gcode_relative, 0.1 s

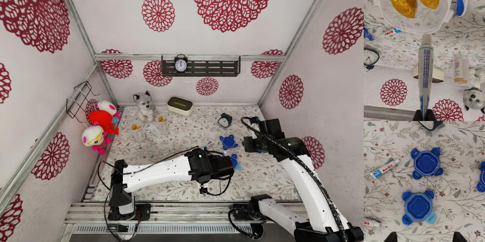R 248 -269 262, 57 4 -82, 8 -100 1, 47. L 167 -18 253, 65 -1 -76, -12 99 -11, 3. Camera -130 53 879, 64 0 -77, 0 -100 0

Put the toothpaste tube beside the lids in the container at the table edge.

T1 G91 G1 X0.0 Y0.0 Z0.0 A0.0 B0.0 C0.0 S47.7
T2 G91 G1 X0.7 Y-1.6 Z-2.4 A-0.4 B-0.1 C0.3 S0.0
